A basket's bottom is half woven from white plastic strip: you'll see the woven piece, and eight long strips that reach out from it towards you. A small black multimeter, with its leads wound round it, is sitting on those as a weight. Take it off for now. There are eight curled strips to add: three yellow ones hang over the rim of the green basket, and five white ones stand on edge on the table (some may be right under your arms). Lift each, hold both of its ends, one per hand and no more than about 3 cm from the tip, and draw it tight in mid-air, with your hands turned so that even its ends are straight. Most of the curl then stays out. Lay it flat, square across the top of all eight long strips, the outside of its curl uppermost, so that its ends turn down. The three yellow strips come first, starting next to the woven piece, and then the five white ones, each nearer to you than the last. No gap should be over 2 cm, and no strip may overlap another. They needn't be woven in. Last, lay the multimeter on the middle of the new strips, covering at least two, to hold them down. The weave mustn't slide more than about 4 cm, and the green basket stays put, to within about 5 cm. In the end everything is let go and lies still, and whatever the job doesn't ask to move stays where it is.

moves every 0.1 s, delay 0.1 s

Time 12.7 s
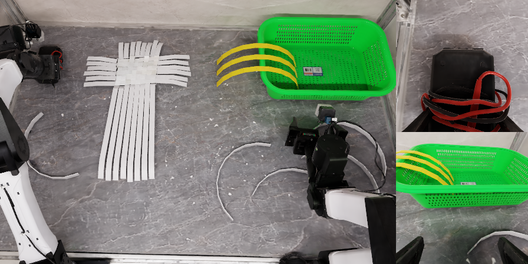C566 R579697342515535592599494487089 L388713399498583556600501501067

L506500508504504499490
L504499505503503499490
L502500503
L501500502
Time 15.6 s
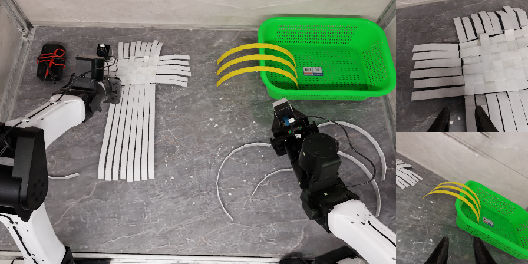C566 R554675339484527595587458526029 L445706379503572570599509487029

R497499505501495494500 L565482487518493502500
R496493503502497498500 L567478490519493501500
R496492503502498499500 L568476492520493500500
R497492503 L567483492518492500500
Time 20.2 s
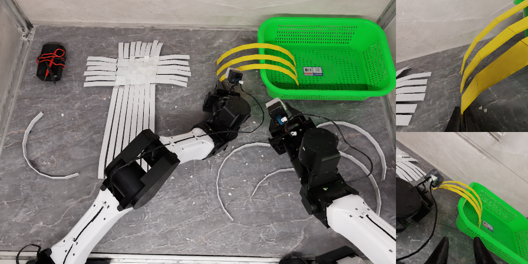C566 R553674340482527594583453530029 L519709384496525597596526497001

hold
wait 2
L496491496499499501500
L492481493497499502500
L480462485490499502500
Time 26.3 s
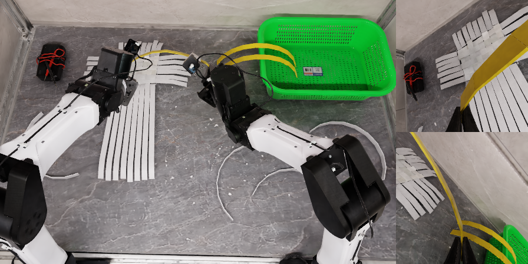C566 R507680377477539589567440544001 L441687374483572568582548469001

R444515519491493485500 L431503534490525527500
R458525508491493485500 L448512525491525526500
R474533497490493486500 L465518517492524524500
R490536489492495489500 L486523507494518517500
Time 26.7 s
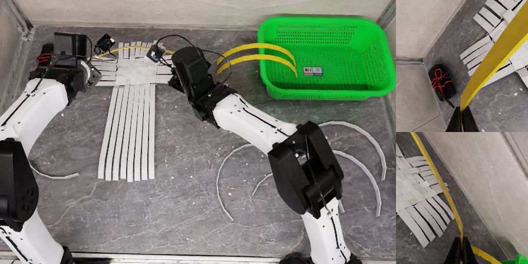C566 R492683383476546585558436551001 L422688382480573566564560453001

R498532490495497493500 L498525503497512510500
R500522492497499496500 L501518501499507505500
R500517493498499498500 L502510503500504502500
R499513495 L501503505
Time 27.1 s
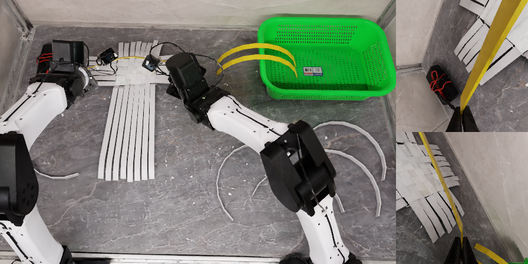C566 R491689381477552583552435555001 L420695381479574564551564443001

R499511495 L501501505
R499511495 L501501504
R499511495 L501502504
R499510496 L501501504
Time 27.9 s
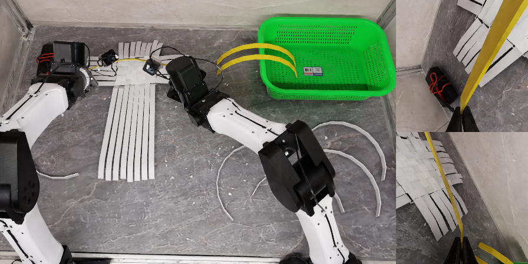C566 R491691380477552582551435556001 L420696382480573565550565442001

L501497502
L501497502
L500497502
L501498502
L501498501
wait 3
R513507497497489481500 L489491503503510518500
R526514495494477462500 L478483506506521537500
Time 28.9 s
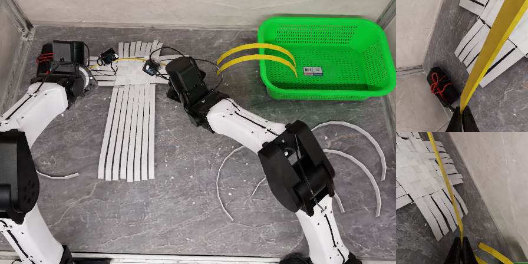C566 R491691380477552582550434556001 L420695383479573565549566442001

R559525500489479447500 L450488493500517550500
R589528507486486441500 L425494476494507556500
R624525512485506444500 L397484463493486551500
R659528513485526445500 L369474452494465547500
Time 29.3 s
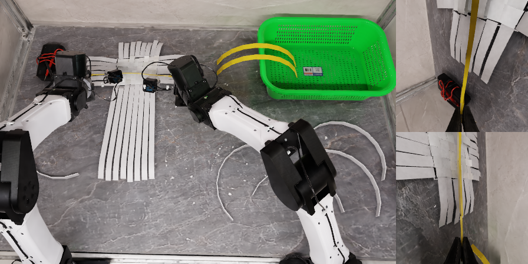C566 R492694378475563573503425566001 L419701381477566572503574433001

R656532511487534454500 L371472454497457538500
R653533511489537459500 L373476452498454533500
R653536511490541463500 L374483448497450528500
R653539511491544466500 L374487446497448525500
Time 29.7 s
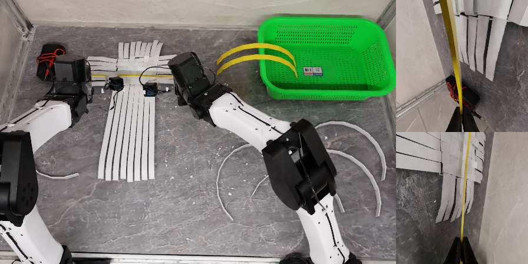C566 R492694378475564573495424565001 L419699383478562575494576435001

R607532511495534481500 L410499460497459514500
R562525511498524495500 L446510474498472503500
R540523507498520501500 L463515480499476498500
R520519505500516507500 L480518487501483494500
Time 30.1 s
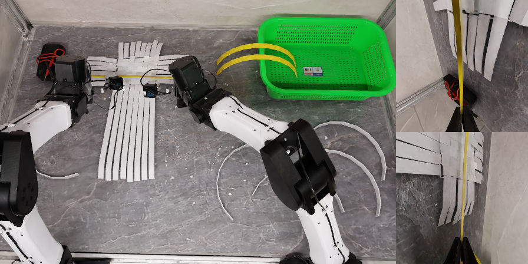C566 R491697378473561574503423564001 L418700382476563574502576436001

R513522502499514509500 L486524487500485492500
R507523499499512510500 L492529488499488491500
R506521499499511509500 L495529488499490492500
R504518499500509507500 L497526489499493493500
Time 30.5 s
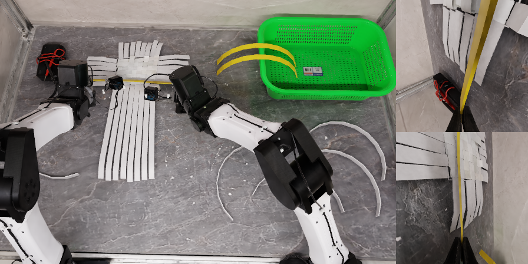C566 R491703376473561575513425565001 L418705381476565572513576436001

R505513500500507505500 L498522489499495495500
R506510501500506503500 L499519490499497497500
R506505501500505502514 L499514492499498498514
R507502502500504501508 L499511492498498499508
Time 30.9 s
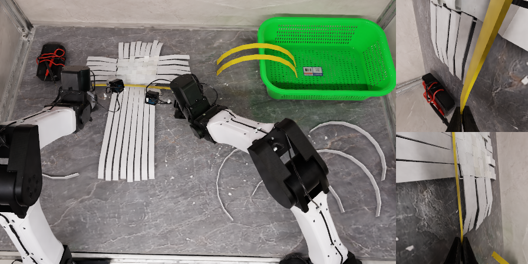C566 R491708375473560575518426565003 L418710379476566571518575437003

R514496504500504501511 L493510492498499499511
R521491507501503502500 L487510492
R525488503501503502508 L483503489499500500508
R526481499502502502500 L481497485499501500505
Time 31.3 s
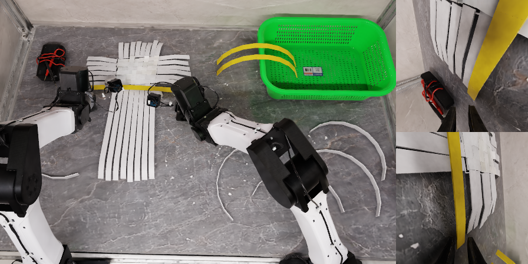C566 R493711374474561575518427566014 L415710380474566571520575438014

R522463491502502503500 L504487478499502498500
R520453482501501503500 L527473475500503496500
R525437476504504510500 L555460477508501489500
R535428473507508517500 L576459479514498482500
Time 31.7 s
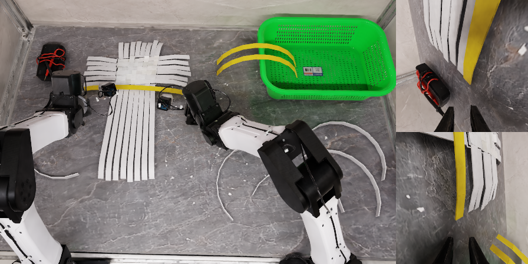C566 R501706368475561575520427566017 L418705375477565572521576438018

R545430470508510520511 L584473479514494478510
R550434472509512522511 L582484481513491476510
R554441473509512522506 L579488487514489477506
R555447471508512522500 L578487493515488477500
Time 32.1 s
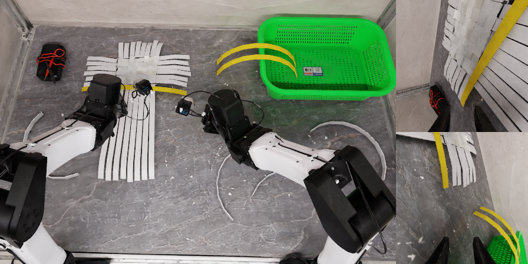C566 R517691356474553580536428559028 L450698371490559580537577448028

R556451471508511522500 L577491497514487477500
R557454471508511522500 L577494500513487478500
R559457473509511523500 L575496501513487478500
R560460474509512524500 L573497501513487478500
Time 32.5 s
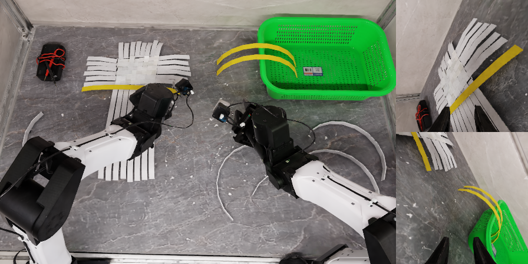C566 R537681345476544587555433549028 L479697370497550586554574459028

R554468483509512525500 L571501504514487478500
R546474490509513527500 L570504507514487478500
R527483499507509523500 L568507512515486476500
R513487503506506519500 L567509516517486474500
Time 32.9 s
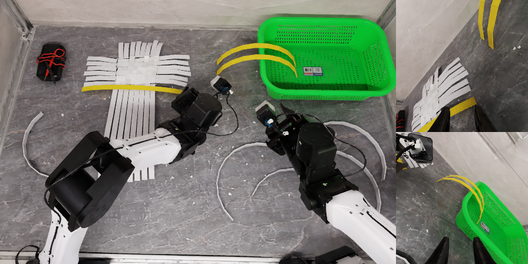C566 R554677340481534592575444536028 L506700372499540592571565472028

R503485504506503513500 L549510525518486473500
R501486503505502509500 L532511531518487473500
R502490502504502506500 L510506529513489481500
R502492501503501505500 L497499527509492487500
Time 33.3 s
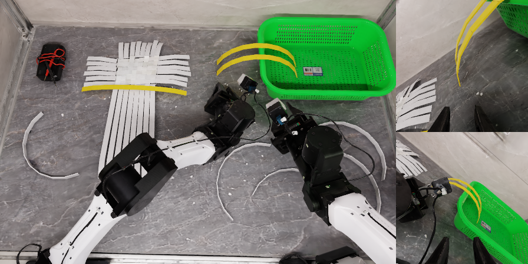C566 R554675341480528594580449532028 L523707380499525597586549488028

R502493501502501504500 L492492518505494493500
R502493500501501503500 L493490511504496495500
R502494500 L496495504502497498500
R502494500 L497501499
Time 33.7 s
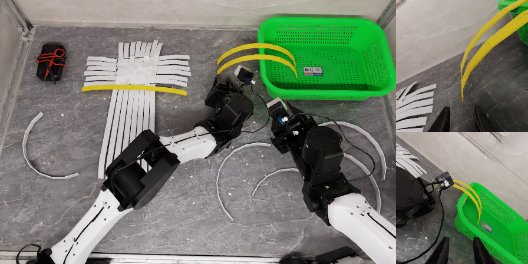C566 R554675341480528594581451532028 L521704385497521598589544493028

R501494500 L497503499
R501495500 L497503499
R501497500 L498503499
L499503499
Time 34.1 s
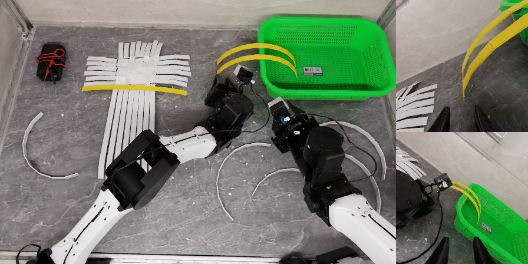C566 R554674341480526594582452531028 L520704385496521598590544495028

L499503499
L499502500
hold
hold
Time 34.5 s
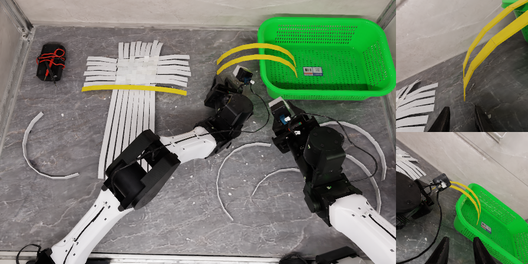C566 R555674341480527594582452531028 L520705385495521598589545495028

hold
R499498501
R499497501
R500497501
hold
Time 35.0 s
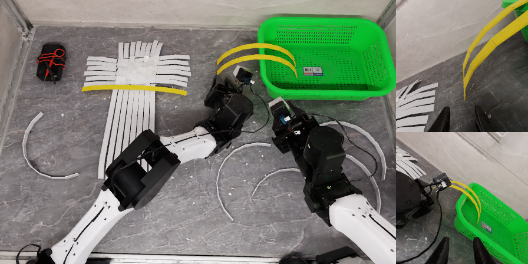C566 R555674341480527594582452531028 L520705385495521598589545495028

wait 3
L499504508500500497500
L498508516500499494500
L498510523500498491500
L497509527499498490500
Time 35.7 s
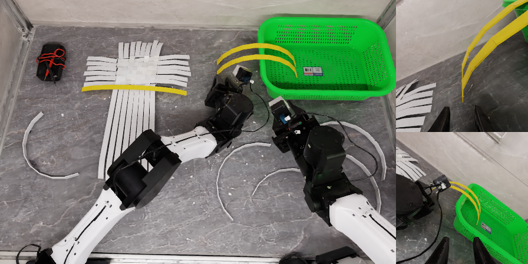C566 R555673341480527594582452531028 L520707388494520598591541497028

L497506522498499492500
L500504516498500494500
L502503508498501497492
L504502503497502500492
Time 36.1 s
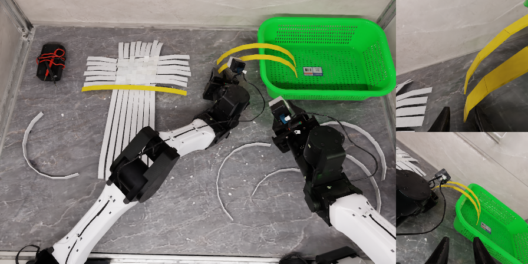C566 R555673341480527594582452531028 L519707394493520598594533500027

L503503501497502501486
L502503501497502501491
L502501501498502501495
L502501501
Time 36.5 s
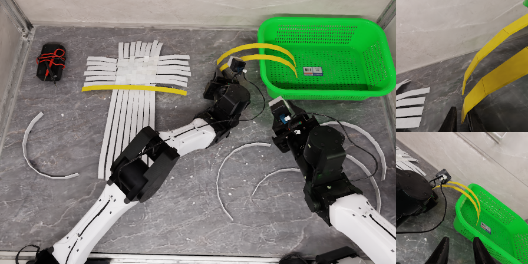C566 R555673341480527594582451531028 L519708394494521598594533499012

L501500501
L501500501
L501499502499501500488
L500498502500500500488
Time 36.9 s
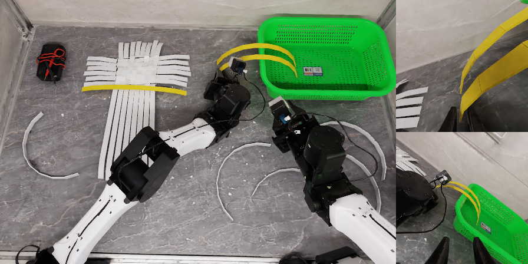C566 R555673341480527594582451531028 L520709394495522597594534497003

L499498501
hold
hold
hold
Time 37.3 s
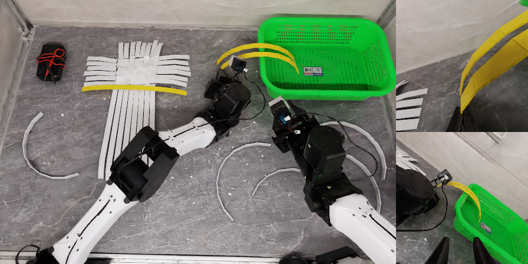C566 R555673341480527594582451531028 L520708394495522597594533497001

L496491497
L493481494
L483465485493499499500
L475441478488498497500
R490498503501500501500 L465431469485498495500
R480496506502499501500 L458429463484498493500
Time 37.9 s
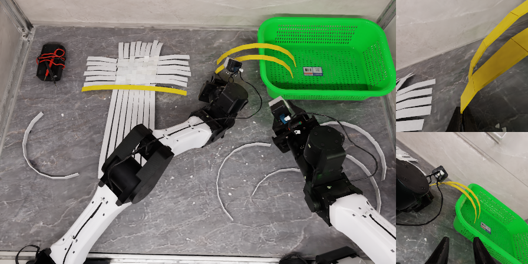C566 R555673341480527594582451531028 L513702389494534594594535494001

R464500512 L450449456483498493500
R453506518500502502500 L447473451480498495500
R459510525500504502500 L445494447478498497500
R471510530501506503500 L445503445478499497500
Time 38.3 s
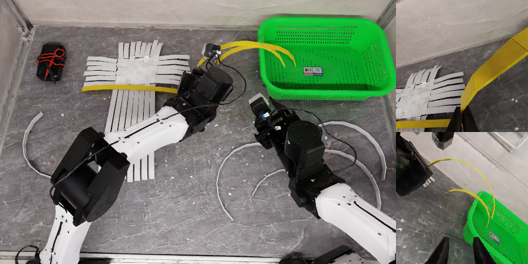C566 R542674344476528593579451536028 L500687378494546589596528492001

R490507528502507503500 L449506448479499497500
R500505523503506503500 L453505452481499496500
R503502513503505503500 L467504464486499496500
R503500508502503503500 L477505471489500496500
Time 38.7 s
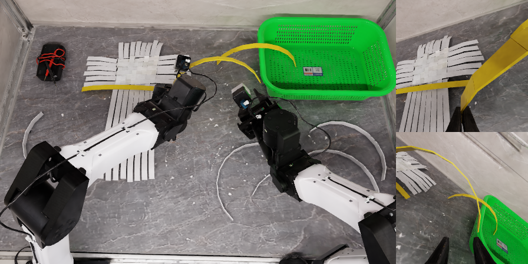C566 R536677352478527594581451533028 L482690363493565576597524489001

R502501504502503503500 L489503481493500497500
R502501504501502502500 L494499486496500498500
R501502503501502502500 L497494491
R501504502 L497492493
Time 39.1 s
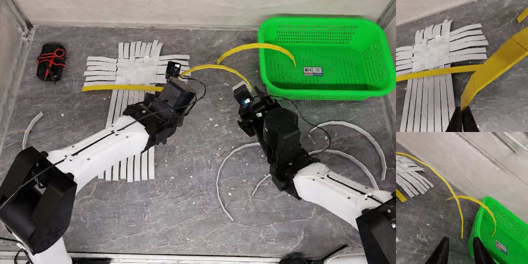C566 R536676353479526594582451532028 L480693360494569572597522488001

R501504502 L497491493
R501502501 L497491494
L497491495
L499494496
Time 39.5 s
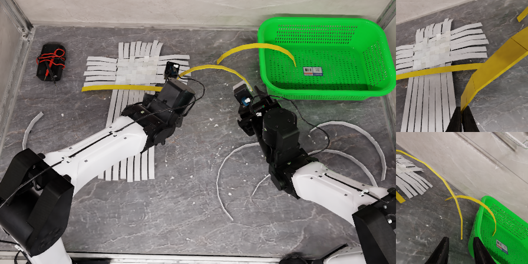C566 R537677353480525595583452530028 L479691359494569572597521488001

L499499498
R500502499 L500502498
R500502499 L499503499
R500503499
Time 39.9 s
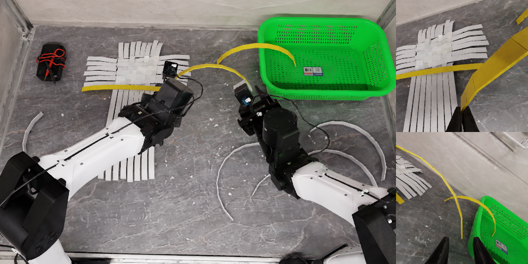C566 R537677353480525595583453530028 L479690358494569572597520488001

R500503499
R500502499
R500502499
R500506507
R500510515
R499513522499499499500
R497507526
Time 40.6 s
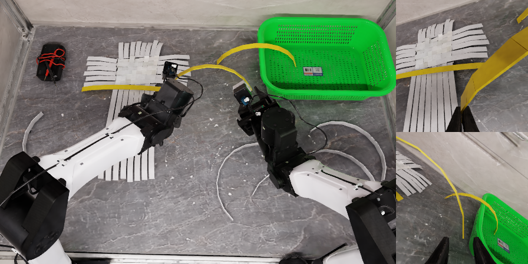C566 R538682356482528594583452530028 L479690358494569572597521488001

R495498521503497500500
R494494516504496501500
R494493509503496501492
R495493506503497501492
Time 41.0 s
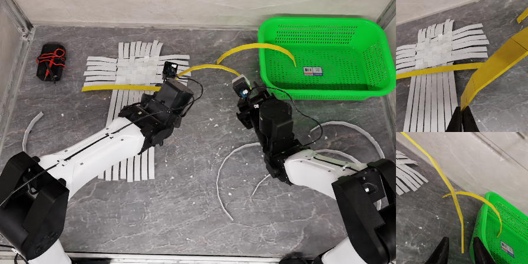C566 R538684361482528594583453530025 L479690358494569572597521488001

R495492504502497500486
R495493503502498500491
R496494503502498500495
R496494503
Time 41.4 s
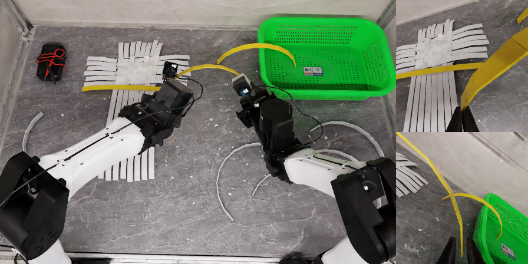C566 R537684362481527594583453530012 L479690358494569572597521488001

R497495502
R497497502
R498499501500499499489
R499500500500499499489
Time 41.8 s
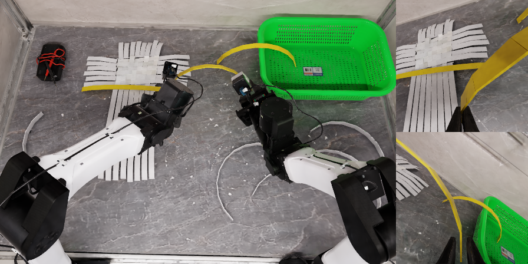C566 R536682362480526594583453531002 L479690358494569572597520488001

hold
hold
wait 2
R494504500497499496500 L491501502498503505500
R487507500495498492500 L481501505497506511500
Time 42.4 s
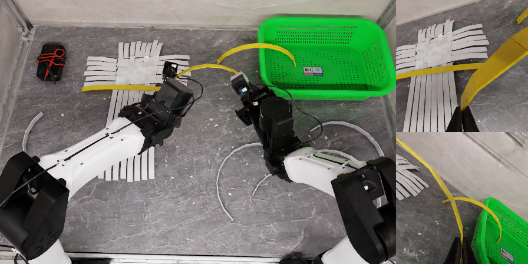C566 R536682362479526594582452531001 L479690358494569572597521488001

R470507506493497488500 L459496515495511517500
R455508510491496486500 L440491524493515522500
R443507515491496485500 L426488529493517524500
R439503516492496486500 L422486530493518524500
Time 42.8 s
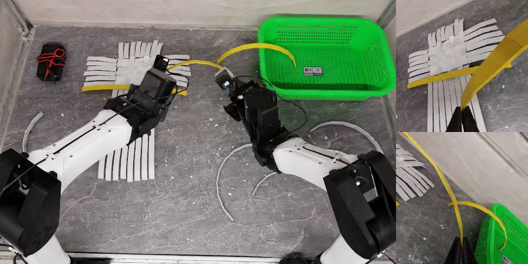C566 R524683367479534592574445538001 L463689366489570570591536478001

R440500517493496487500 L423490528493519524500
R441500517493497488500 L425494528492520524500
R441502516493496487500 L425496527492523526500
R440506513492495486500 L425498528491525528500
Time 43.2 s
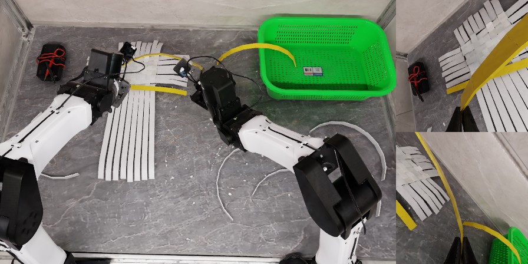C566 R502681375477541588565439545001 L436687374483572568577552464001

R458520503490495485500 L445510522491525527500
R476532493489496485500 L464523515491525524500
R494536487491498488500 L486530505493519517500
R501532489495500492500 L495531500495512510500
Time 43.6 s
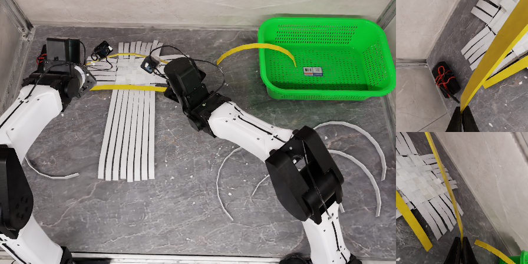C566 R490686376477550583555436554001 L420689379480572567554565447001

R503521492497501495500 L501523499497507505500
R503516494498501497500 L501514503499504502500
R502512495499501497500 L501508504
R502511496 L501508503
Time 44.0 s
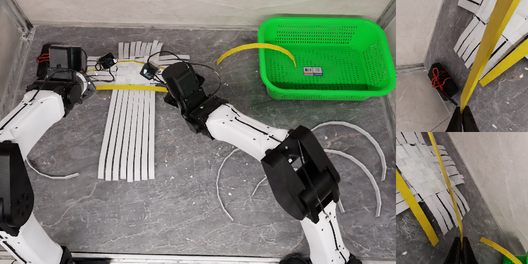C566 R490689375477552582553436555001 L420693378480572566549566443001

R502511496 L501509502
R502511495 L501509501
R502510496 L500509501
R501507497 L500506500
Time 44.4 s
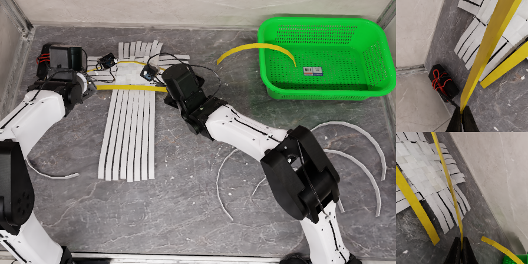C566 R490691374478553582552435555001 L420694379481572566548566442001

R501502499 L500503500
hold
hold
hold
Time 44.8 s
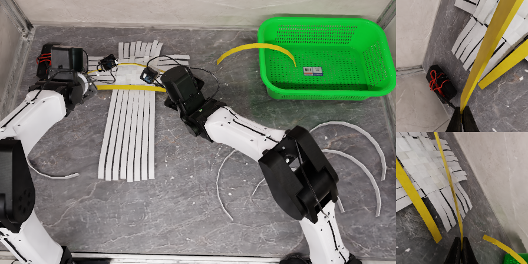C566 R490692374479553582552435555001 L421695379481573566548566442001

hold
R512507499497489481500 L488491504503510518500
R524515497495478463500 L477482508506521536500
R555525499489479448500 L450485497502517549500
R584530504485485441500 L425483486499507556500
R619529506483504442500 L399473473498486551500
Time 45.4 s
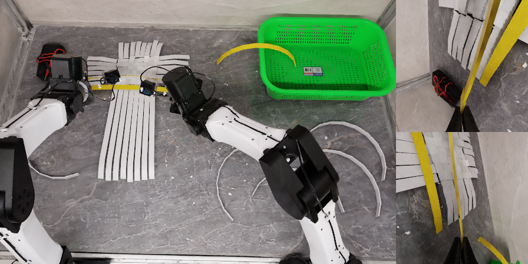C566 R491696372478562575514425565001 L419701377480568570511573432001

R652529508484523443500 L371464462499465547500
R650531507487531452500 L374462465501457538500
R647532508489535458500 L376465463501453532500
R647535507490539462500 L376471460501450528500
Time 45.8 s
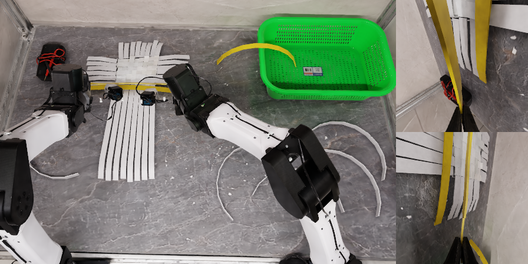C566 R491695372478564574497424565001 L419701377480563575492575435001

R648538506491542465500 L376476458501447525500
R603531508494533480500 L412489470500459514500
R559523509498524494500 L448500483500471503500
R537521506499519501500 L464505488501475497500
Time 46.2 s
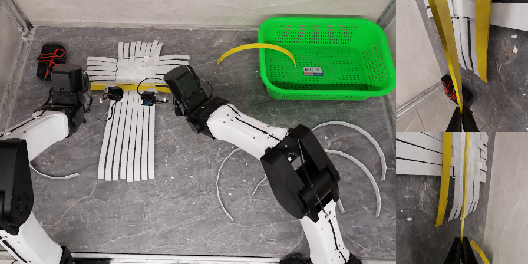C566 R491696372477562575502423564001 L419701377480563575495575435001

R517519502500515507500 L480509493502481493500
R511522499500514509500 L486516493501484492500
R506523498500512511500 L492521493501486491500
R505522497500510509500 L494520494501489492500
